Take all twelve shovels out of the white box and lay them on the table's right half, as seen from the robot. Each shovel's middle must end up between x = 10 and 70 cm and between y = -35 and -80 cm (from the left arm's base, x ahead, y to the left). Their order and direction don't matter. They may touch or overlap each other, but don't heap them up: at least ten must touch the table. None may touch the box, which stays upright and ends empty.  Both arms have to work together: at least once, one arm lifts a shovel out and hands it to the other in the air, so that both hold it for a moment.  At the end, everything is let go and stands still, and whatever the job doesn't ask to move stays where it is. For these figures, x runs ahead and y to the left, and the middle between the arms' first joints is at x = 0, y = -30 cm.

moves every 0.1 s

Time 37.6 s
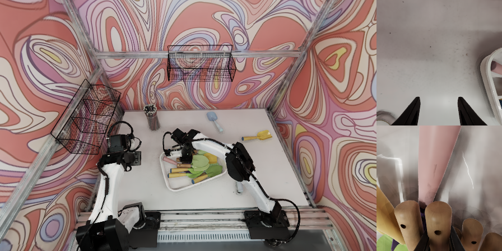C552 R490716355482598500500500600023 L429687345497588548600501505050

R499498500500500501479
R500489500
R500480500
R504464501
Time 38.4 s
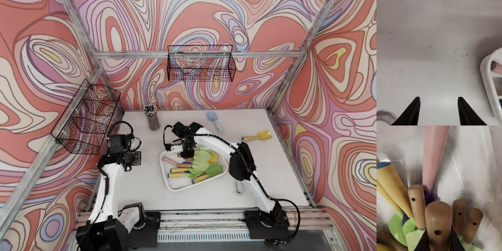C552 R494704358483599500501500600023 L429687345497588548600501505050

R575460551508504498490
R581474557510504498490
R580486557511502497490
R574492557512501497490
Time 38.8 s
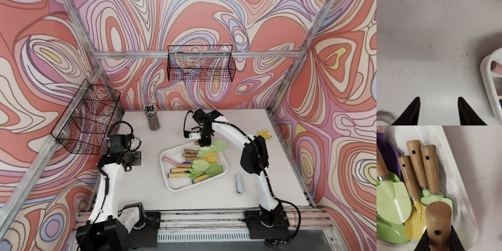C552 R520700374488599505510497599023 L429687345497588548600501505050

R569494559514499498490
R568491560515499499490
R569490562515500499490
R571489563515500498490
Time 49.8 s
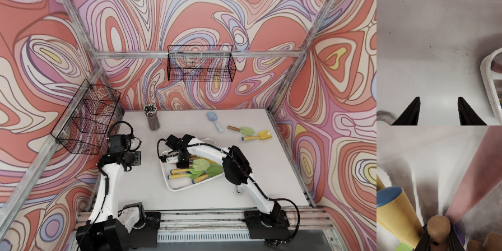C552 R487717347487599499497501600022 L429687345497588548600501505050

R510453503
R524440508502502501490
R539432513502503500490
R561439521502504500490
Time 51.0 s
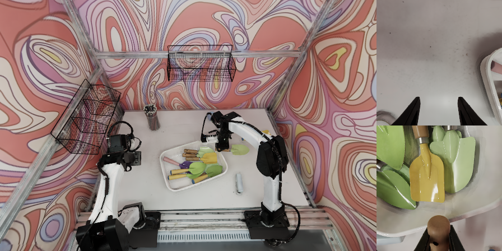C552 R545701366493600494512506599022 L429687345497588548600501505050

R580487532506499498490
R581488530506498497490
R582488529505498496490
R583489529504498495490
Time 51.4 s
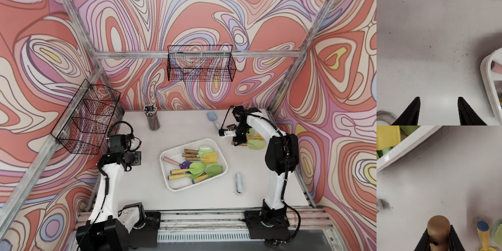C552 R570701375494600497516504599023 L429687345497588548600501505050

R583491531504498495490
R578504528502498495490
R574516523499498494490
R557528515499498495490
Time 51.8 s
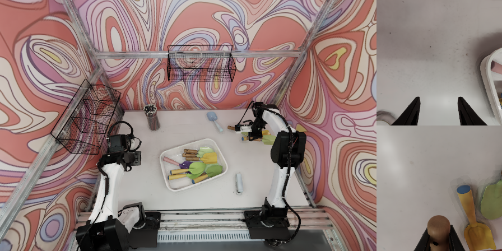C552 R594705384497600499519502598023 L429687345497588548600501505050

R543533514500498495490
R527532510502498496490
R518532508502498496490
R512526505502498497490
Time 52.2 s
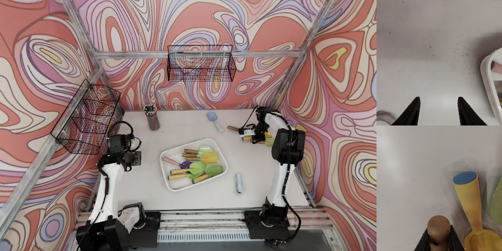C552 R601716386498600497519503598023 L429687345497588548600501505050

R510520505502499497490
R509510505502499497490
R509503504502500497490
R509500502
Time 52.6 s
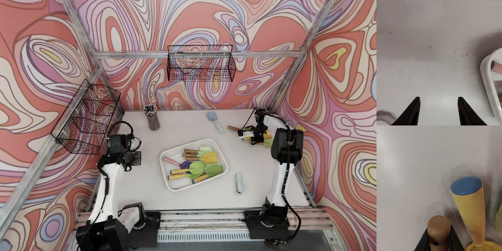C552 R602720387499600499518501598023 L429687345497588548600501505050

R508499500
R508499499
R508499498
R507499498
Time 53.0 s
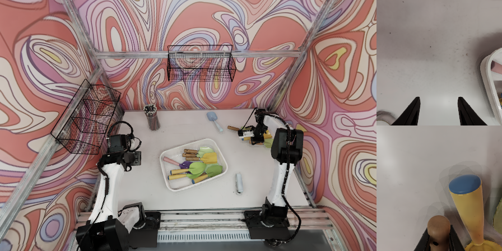C552 R602720387500600499518501598023 L429687345497588548600501505050

R506499498
R504498499
R502498500
hold
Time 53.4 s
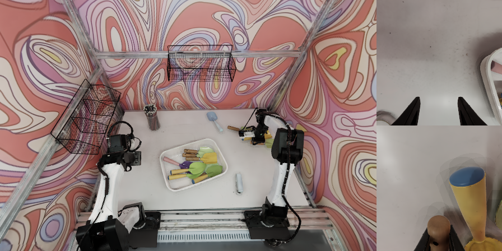C552 R604720387501600499518501598023 L429687345497588548600501505050

hold
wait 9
R500498501501500500514
R500497501501500500511
R499489500500500500509
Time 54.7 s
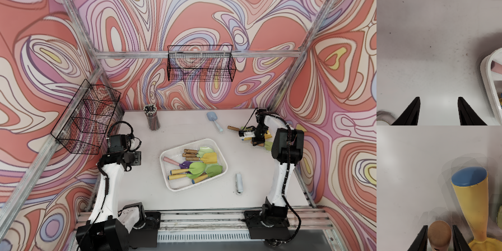C552 R604720387501600498518501598033 L429687345497588548600501505050

R498480498
R489466491500497500500
R480455483499494501500
R462450470498489501500
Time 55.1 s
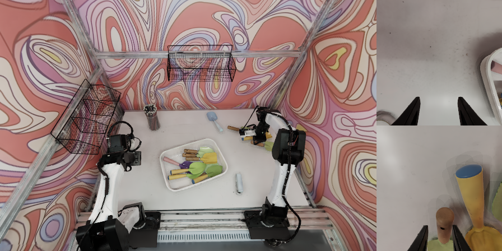C552 R602713384501600497516503599033 L429687345497588548600501505050

R443449463497484502500
R429460455495481502500
R425475448492480502500
R426486445490481502500
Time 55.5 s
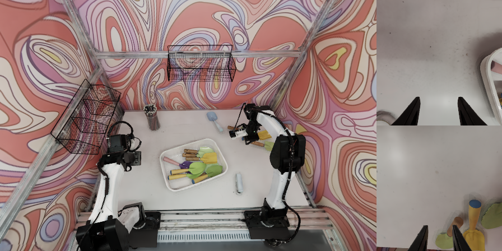C552 R580699374502600496494504600033 L429687345497588548600501505050

R428489446490482503500
R429487447491483503500
R429484447492484503500
R429483446492485503500
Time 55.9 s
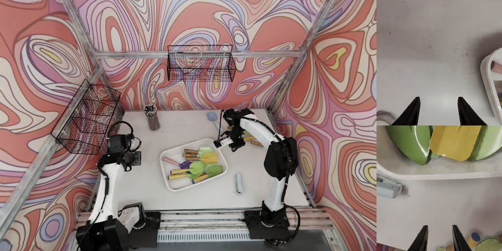C552 R556696360503599490471511595033 L429687345497588548600501505050

R430482446491485503500
R430482449492486503500
R430484451492486503500
R437503453490487501500
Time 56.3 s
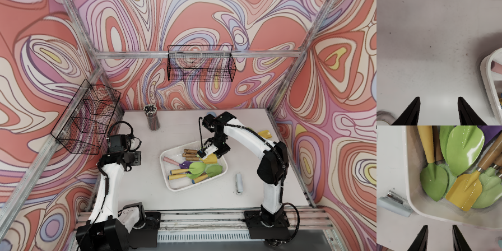C552 R532688346501599488451511586033 L429687345497588548600501505050

R445519457489488500500
R464534467489491499500
R476539478492494499500
R486535489494496501500
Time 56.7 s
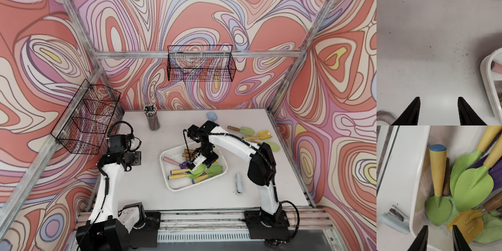C552 R521696337505598481441518579033 L429687345497588548600501505050

R491532493496497501500
R493523496497499501500
R494516496497499501500
R495512495497499501500
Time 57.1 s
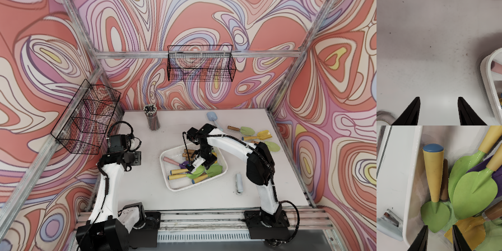C552 R520700337504598480441518578033 L429687345497588548600501505050

R496511494497499501500
R497511494496499501500
R497511493496499500500
R497508494497499500500
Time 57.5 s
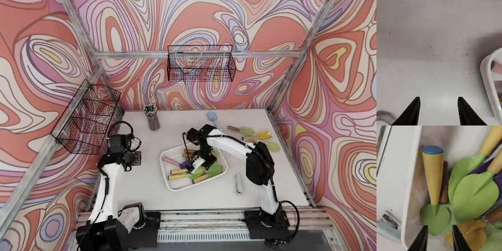C552 R519702337504598479440519578033 L429687345497588548600501505050

R498506496
R499503497
hold
hold
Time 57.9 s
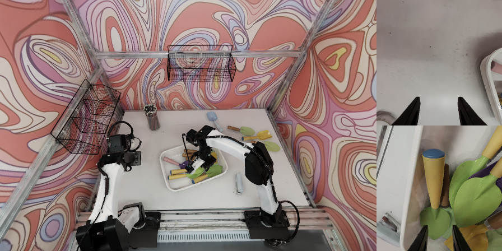C552 R519703336504597478440520577033 L429687345497588548600501505050

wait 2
R503507496498501499491
R506514492497501498491
R507520490496502498495
R505522490497502498500
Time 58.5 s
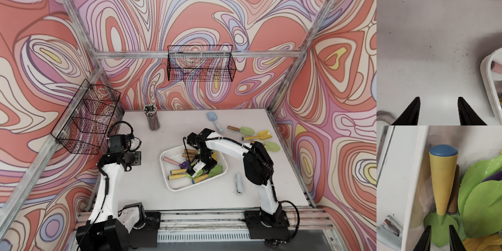C552 R521708333507596473441525576024 L429687345497588548600501505050

R501520494
R499519495
R498517497
R497515499502502501500
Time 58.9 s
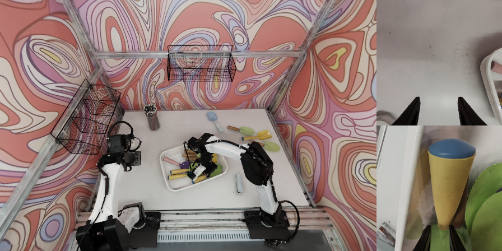C552 R522714331507596473440526576024 L429687345497588548600501505050

R499512498
R500510496
R500505497
R501505498
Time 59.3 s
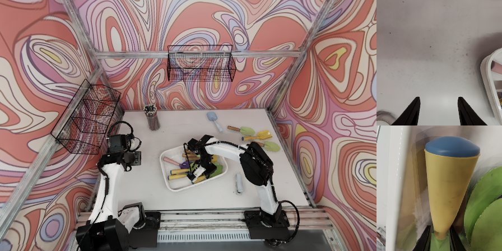C552 R521716330506596473440525576024 L429687345497588548600501505050

R501504499
R501504499
R501504499
R502504499
R502504499
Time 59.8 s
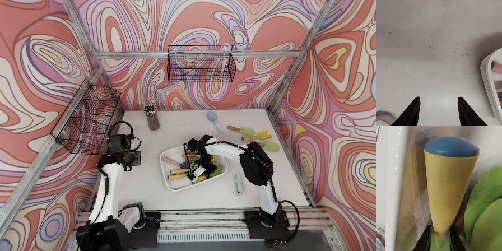C552 R521716330506596473441525577024 L429687345497588548600501505050

R502503499
R502503499
R502503499
R502504499
R502503499
R501503499
R502503499500501499476
R501503499500502499476
R503503497499501498483
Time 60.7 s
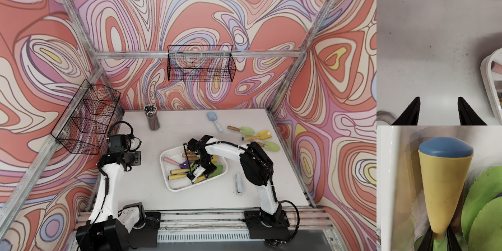C552 R521716331505596474441524577018 L429687345497588548600501505050

R503503497499501498484
R503503497499501499484
R503503497
R503503497
R503502497
R503502497
R503502497
R503503497
R503503497
R503502497
R503502498
R503502497
R503502497
R503502497
R503502497
R503494499
R502486500
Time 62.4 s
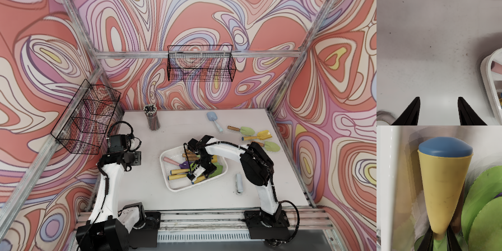C552 R521716331505597474441523577018 L429687345497588548600501505050

R501470503
R500454506499502498490
R508435512499506498490
R519426515499510497490
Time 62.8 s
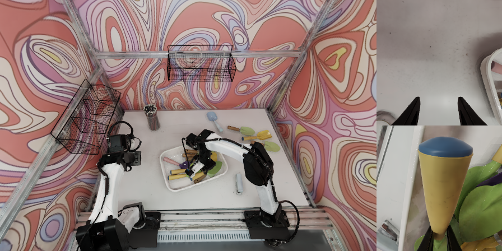C552 R519705333504597475442522578018 L429687345497588548600501505050

R550439514498514494490
R575453515498518493490
R593473512499519493490
R596485512501518494490
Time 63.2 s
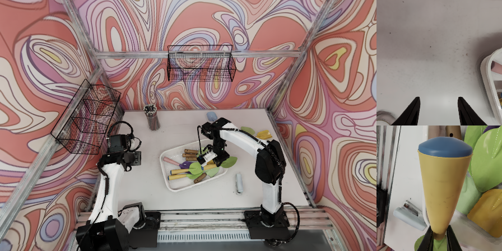C552 R539696338504595470461529587018 L429687345497588548600501505050

R593496512503516495490
R588502516505514496490
R585505520507513496490
R585505522508512496490
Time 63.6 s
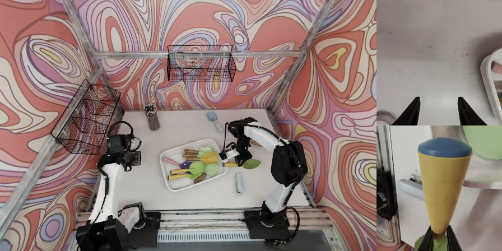C552 R568700340502594466482534592018 L429687345497588548600501505050

R586505522509511496490
R588506521508511495490
R586508519508510494490
R583510518507510494490
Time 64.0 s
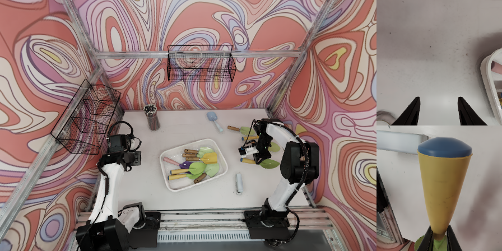C552 R595704345498595470501530595018 L429687345497588548600501505050

R571519515505508494490
R561527513502506494490
R544530511502503495490
R532530509503501495490
